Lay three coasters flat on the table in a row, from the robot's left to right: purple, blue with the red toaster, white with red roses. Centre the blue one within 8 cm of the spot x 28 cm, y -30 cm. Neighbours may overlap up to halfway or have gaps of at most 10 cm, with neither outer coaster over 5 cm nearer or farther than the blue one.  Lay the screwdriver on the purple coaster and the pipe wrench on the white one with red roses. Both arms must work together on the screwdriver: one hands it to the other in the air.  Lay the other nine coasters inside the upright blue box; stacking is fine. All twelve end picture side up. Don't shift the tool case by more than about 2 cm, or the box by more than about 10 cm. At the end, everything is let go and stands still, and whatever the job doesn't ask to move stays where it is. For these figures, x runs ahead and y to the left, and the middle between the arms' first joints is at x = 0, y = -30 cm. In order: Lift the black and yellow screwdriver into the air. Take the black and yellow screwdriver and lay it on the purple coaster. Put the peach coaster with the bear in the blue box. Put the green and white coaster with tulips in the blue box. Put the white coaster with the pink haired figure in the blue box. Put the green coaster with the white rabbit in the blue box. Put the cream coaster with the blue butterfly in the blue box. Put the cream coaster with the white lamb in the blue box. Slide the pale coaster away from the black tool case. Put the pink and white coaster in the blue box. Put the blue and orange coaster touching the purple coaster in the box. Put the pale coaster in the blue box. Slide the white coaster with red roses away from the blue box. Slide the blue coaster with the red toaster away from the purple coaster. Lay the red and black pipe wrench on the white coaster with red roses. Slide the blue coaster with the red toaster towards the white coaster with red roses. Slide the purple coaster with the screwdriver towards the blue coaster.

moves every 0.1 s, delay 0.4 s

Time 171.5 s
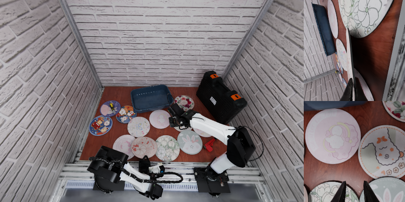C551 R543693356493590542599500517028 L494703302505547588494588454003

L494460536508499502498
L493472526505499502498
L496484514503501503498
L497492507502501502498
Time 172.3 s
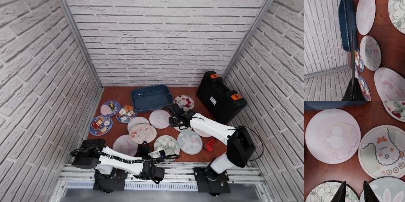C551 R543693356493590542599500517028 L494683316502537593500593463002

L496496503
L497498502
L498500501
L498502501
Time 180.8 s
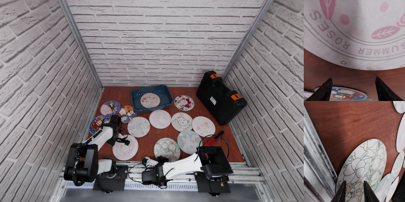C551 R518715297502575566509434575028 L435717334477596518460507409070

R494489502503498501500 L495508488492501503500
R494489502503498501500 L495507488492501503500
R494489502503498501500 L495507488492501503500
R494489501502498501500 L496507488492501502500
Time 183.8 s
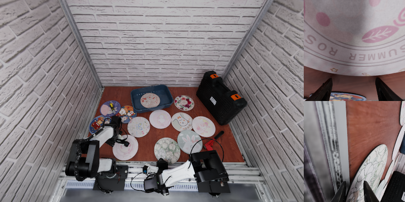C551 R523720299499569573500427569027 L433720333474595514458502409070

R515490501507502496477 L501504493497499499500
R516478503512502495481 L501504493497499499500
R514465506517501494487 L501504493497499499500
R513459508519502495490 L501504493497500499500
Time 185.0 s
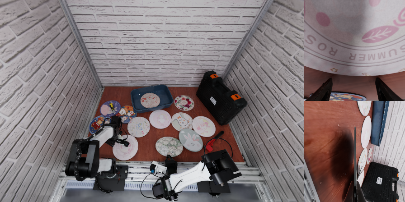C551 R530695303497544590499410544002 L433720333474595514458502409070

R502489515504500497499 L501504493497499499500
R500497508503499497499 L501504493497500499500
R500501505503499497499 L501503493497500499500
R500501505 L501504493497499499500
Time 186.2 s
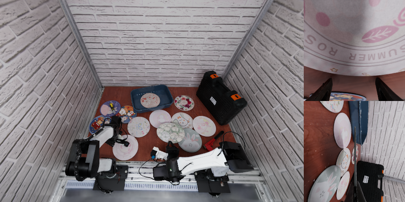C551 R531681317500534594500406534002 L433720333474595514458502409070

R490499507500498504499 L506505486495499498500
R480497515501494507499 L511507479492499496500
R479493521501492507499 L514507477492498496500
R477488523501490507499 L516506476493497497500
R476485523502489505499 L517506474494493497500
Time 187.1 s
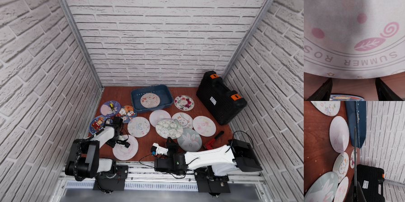C551 R530681325494532594501405532002 L435720331472595512459499409070

R461482528501476507499 L524505468495481495500
R458479539503471506499 L526504470496481495500
R455475548505467507499 L527504471496480494500
R455481561505468505499 L529504474497480494500
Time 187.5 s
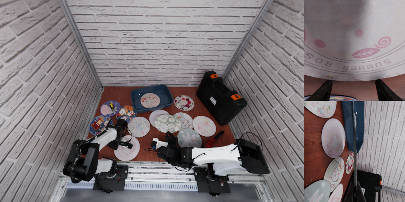C551 R529681334488532594496405532002 L439720326470595509470499405070

R454490568503469502499 L530504476497480493500
R452494573501471501499 L533504479497481492500
R451488576501473504499 L536504481498481491500
R452486576501475505499 L539504484498482491500
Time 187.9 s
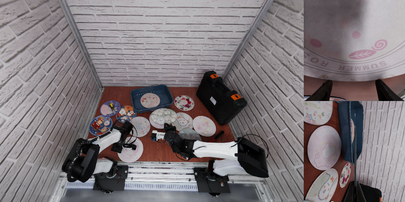C551 R526680352474534591491406532002 L445720320468595505482499402070

R455489576500477504499 L541504486498482490500
R460498572498479502499 L542504489499483490500
R464506568495482499499 L544504490499484489500
R469524550490486496499 L546504492499486489500
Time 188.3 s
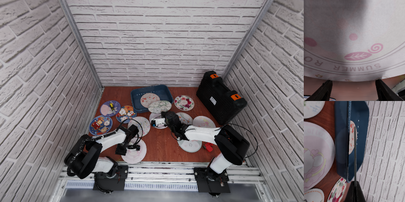C551 R520685380464540584482408536002 L451720315467594501495499400070

R473537535485489493499 L548504495500486489500
R478547513479491490499 L550504497500487488500
R483551502476492488499 L551504499500488487500
R490544488473492487514 L553504502501490487500
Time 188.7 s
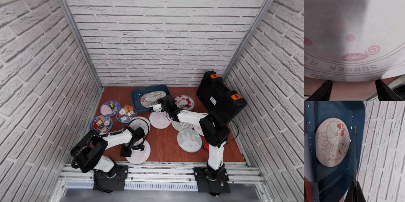C551 R514687406459544580478410538002 L458720312465594497506499400070

R497547478469493485509 L554503504501492487500
R500545473468493485517 L548503504501495488500
R499530477473494488509 L540503504501497490500
R495496483486494497512 L529499503501498491500
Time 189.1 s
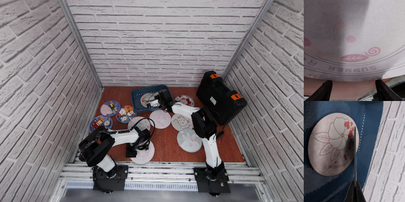C551 R510694414463559571469420551004 L465720311464593494515499401070

R493471487497494504506 L523494502500499492500
R493466487502494507500 L519488501500499493500
R493457488505494509500 L515481500500500494500
R490461492505494509500 L513470503502500495500
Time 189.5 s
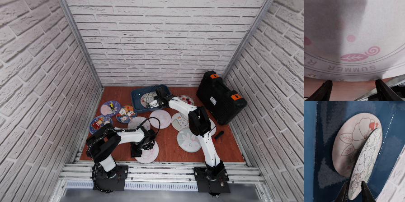C551 R512702410473579555458439567024 L471720311465593493518499402070

R487470496504495509500 L513461506504499495500
R485481498502494508500 L525465510515500490460
R485488498501494507500 L534474512525501486460
R486489498501494507500 L548476503539505480476
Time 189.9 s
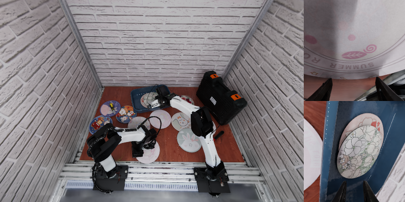C551 R515696406473579555458439567027 L474717311468594490519497402070

R486489498501494506500 L561474499551506474500
R487489498501495506500 L571478488554508476500
R490490499501496505500 L577482484553507477500
R492490500501497504500 L573497482544504484500
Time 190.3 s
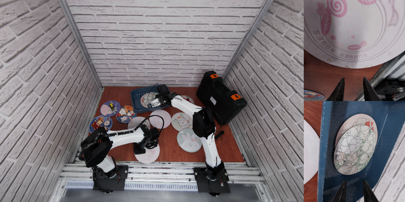C551 R514694406472578555458438566027 L481709311477597508514512402029

R495491500502499502500 L571506480536503488500
R497492501 L557507485523500488500
R499494501 L541507489513499488500
R501497502 L524498496507498489500
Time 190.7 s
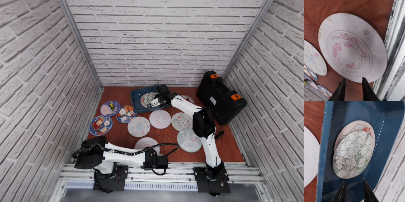C551 R512694406466577554458436565027 L499710301494584554495554416028

R501499501 L519493499505499490500
R502501501 L518491500504499490500
L517490500503500490500
R502501501 L516491499503500491500
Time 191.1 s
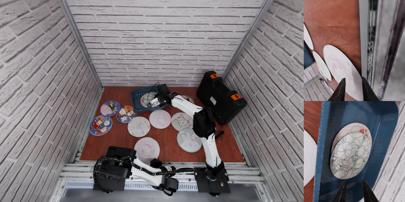C551 R511691406465576555459435564027 L509716296495574567493566426028

L516491499503500491500
L514491499502500493500
L510494499502500495500
L505496499501500497500
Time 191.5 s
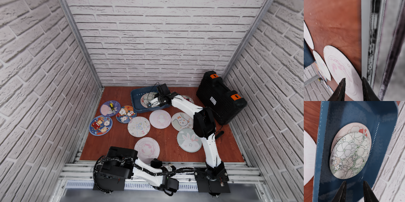C551 R512691406465576555459435564027 L510716296496574568495567426028

L501498499
hold
hold
hold
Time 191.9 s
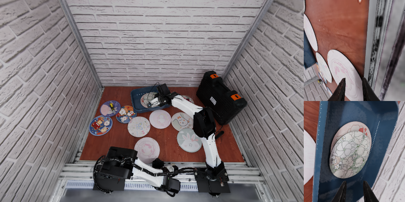C551 R512691406466576555459435564027 L513714296500572569500569428028

R507496492496501498540 L502508500500501498500
R515491485493503495540 L504517500500501497500
R527474475490508494540 L498522502
R536457468490512494525 L491524504
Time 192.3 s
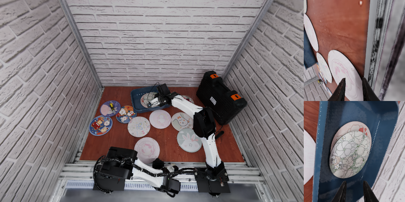C551 R512691406466576555459435564027 L513714296501572569500569428028

R547460457488517494515 L475522504501500503500
R556473448486520494500 L464517504501500504500
R564497439482522492500 L457513505501500504500
R570518433478523489500 L457510503
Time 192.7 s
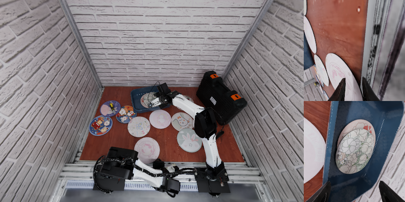C551 R517686401472580552459440569088 L514717296504572569503569428028

R573525433476524488500 L461509503497500501500
R573522433476525488500 L464509504497499501500
R572516433478525489500 L471505503499499504491
R571512431478525489500 L474501503502498508491
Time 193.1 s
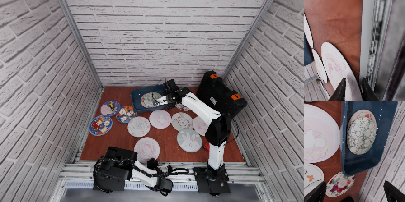C551 R532674386483585549470448580090 L502720299502569572500572431027

R568513433480524490500 L476489503507498510477
R565514437481523490500 L477477505511499510481
R560527443482522491500 L479462509518499510487
R555538449484520492500 L482456510520499509489
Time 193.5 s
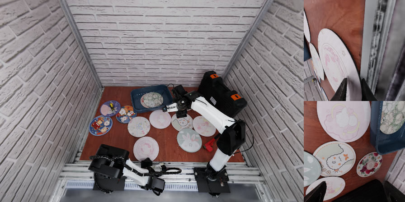C551 R553676367500594535486465593090 L497721299505570571502571430019

R552553452485519493500 L488448511520500506492
R548560455486518493500 L491443514520501505494
R546561459488517493500 L495441523519501504495
R544560462489516494500 L499439531518501502500
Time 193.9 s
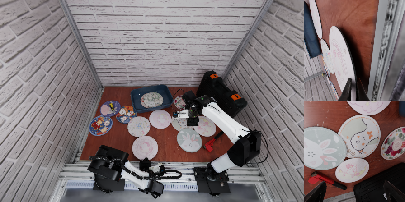C551 R571680351512597522504478597090 L495712300503559581499581441007

R539557466490514494500 L499444538515500502500
R534554469491512495500 L498449544513500503500
R521542478493508496500 L496462536509500505500
R513532484494505497500 L496474527506501505498
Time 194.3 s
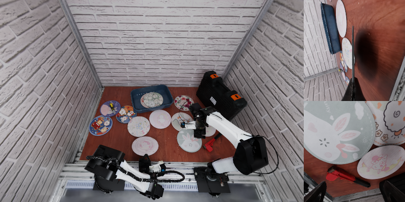C551 R587700337521598506520490597090 L496696304505544589500590455002

R506523490494502498500 L498487514504502506498
R505521489494502498500 L498495507502501506498
R505519487493502498500 L497500504502501506499
R505518485492502498500 L496500503502500505499
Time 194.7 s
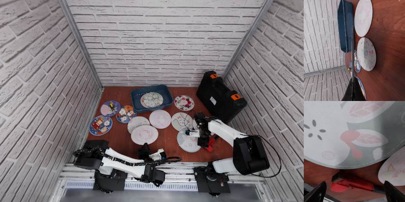C551 R594713330524597499529494595090 L495683316503537593505593463002

R505516485492502498500 L497500503502500504499
R505515484492502498500 L497500503502500504499
R505513483491502498500 L496500503502500504498
R505512482491502498500 L497500503502500504498
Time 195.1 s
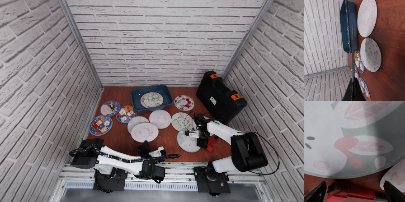C551 R594717331524597500530493595090 L495682317503537593503593463002

R505510482491502498500 L497501503501500504498
R505510482491502498500 L497501502501500503498
R505510482491502498500 L497502501
R505510482491502498500 L498502501
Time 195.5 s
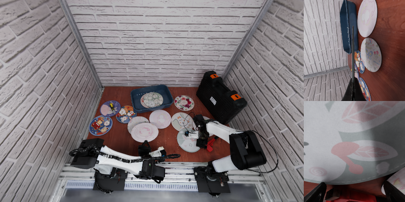C551 R595718331524597500530493595090 L495682317503536593502593464002

R505509482491502498500 L499501500
R505509482491502498500 L500501500
R505509482491502498500
R505509482491502498500
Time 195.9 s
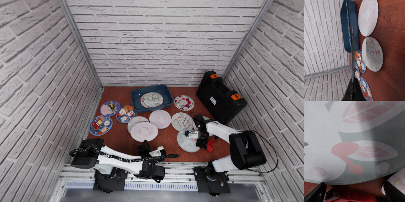C551 R595719331524597500530493595090 L494682317502535594500594465002

R503500487494501499500 L509498508500503497498
R502491491496500499500 L517495516501506494498
R502480491496500499500 L517491522501507493498
R502468491496500499500 L519485524502509492499
R501467496498500500500 L520483525502510493499
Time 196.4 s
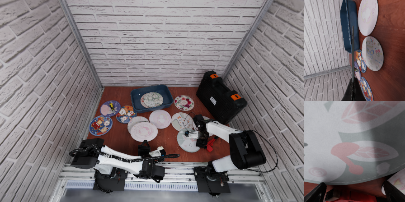C551 R595719331524597499530493595090 L494682318502535594498594465002

R502472496498500500500 L519484526502511495499
R504493488494501498500 L522484525501514495499
R505510482491501498500 L526484524501516494499
R505520481490501497500 L530480530502520492499
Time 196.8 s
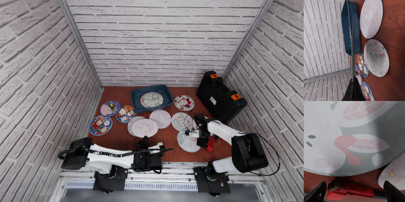C551 R594711333523597502530491595090 L494681326506534594499594466002

R505527481490501497500 L533476535504523491499
R504524485492501498500 L532473547505525491499
R503519490494501499500 L534470554507528491499
R502514493496501499500 L532474564506526492499
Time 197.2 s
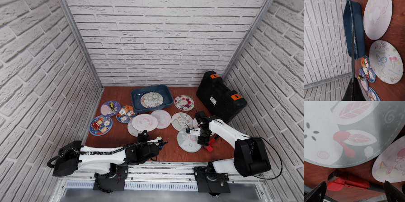C551 R595711331524597501530492595090 L494681336510534593494594466002

R502513493496501499500 L532480570506525494499
R503512491495501499500 L532478576505523493499
R503511490495501499500 L532474580506521492499
R503509489495501499500 L530473582506520492499
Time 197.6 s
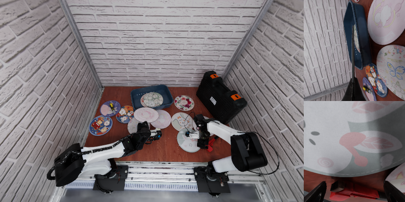C551 R595717330525597497530496595090 L493682354519537591490593464002

R503508489494501499500 L528477581504519493499
R502506489494501499500 L525486575502516494499
R503506489494501499500 L522493569499514496499
R503506489494501499500 L522510550493511499499
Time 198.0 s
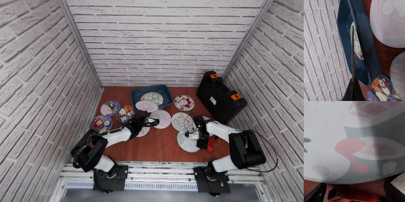C551 R595719330525597497530495595090 L493687380524544586484590459002

R503506489494501499500 L521524535487509502499
R502506489494501499500 L519532515482508504499
R502506489494501499500 L515535503478507505499
R503506489494501499500 L510535489473506506514
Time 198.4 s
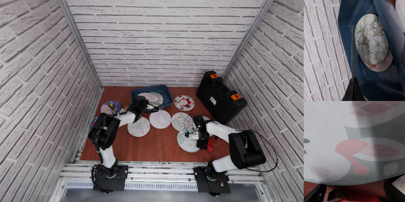C551 R595719329525597497530495595090 L494690405527549583482587454002

R503506489494501499500 L505546476466506508509
R503506489494501499500 L503540473468506507516
R502506489494501499500 L506515481476505503508
R502506489494501499500 L510478490492504496512
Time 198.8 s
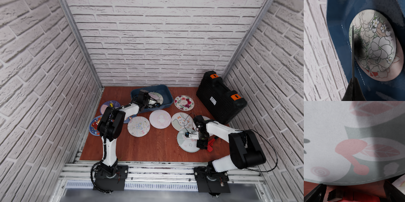C551 R595719329525597497530495595090 L497695412525561575476579444004

R503506489494501499500 L512456496503504492507
R503506489494501499500 L511454494506504490500
R503506489494501499500 L512448495509504489500
R502506489494501499500 L513457497508504489500
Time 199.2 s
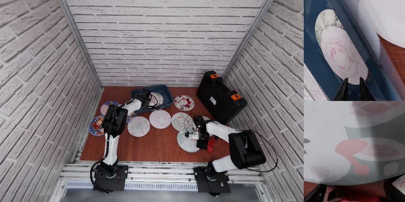C551 R595719329525597497530495595090 L494705405516582555467557424023

R502506489494501499500 L514470499506504490500
R503506489494501499500 L515481501504504491500
R503506489494501499500 L515484501503504492500
R502506489494501499500 L515483502503504491500
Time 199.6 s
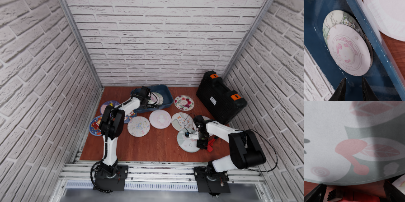C551 R595719329525597497530495595090 L493697403517580558468560426026

R502506489494501499500 L515483502504504491500
R503506489494501499500 L514483502504504492500
R503506489494501499500 L511484502504503494500
R503506489494501499500 L508488502503502496500
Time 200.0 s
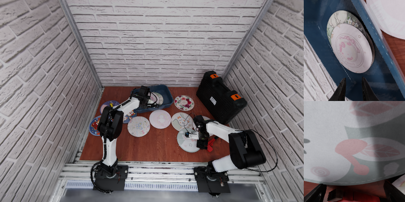C551 R595719329525597497530495595090 L493696403518580558468560427026

R503506489494501499500 L504494501
R502506489494501499500 L501499501
R502506489494501499500
R503506489494501499500
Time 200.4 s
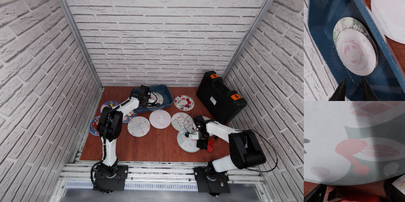C551 R595719329525597497530495595090 L496692404524577559470564429026

R503506489494501499500
R498506487493501499500
R494507485492502500500
R490507488492502500500
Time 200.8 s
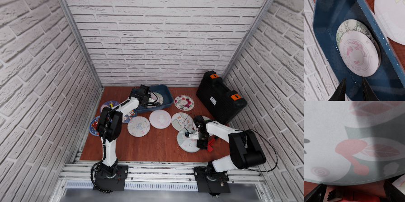C551 R595719329525597497530495595090 L497692404526576560471565430026

R487507492493501500500
R485507497494495501500
R484507502496490502500
R482506504496486503500
R480506506496483503500
R476506509497480503500
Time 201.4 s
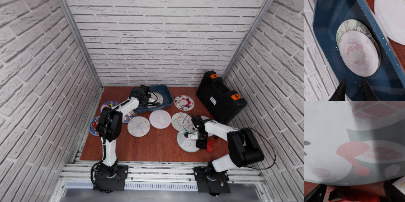C551 R594719329528596495529497596090 L497692404526576560471565430026

R475506511497479503500
R473505511498479504500
R472505510498479504500
R471505507498479504500
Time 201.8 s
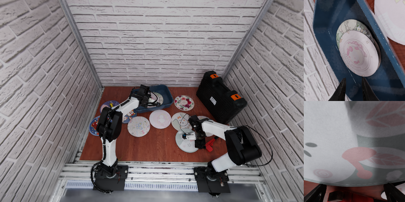C551 R591720331529596496514500599090 L497692404525576560471565430026

R471506505497480503500
R470506503497482503500
R470506501497483503500
R470506498496484503500
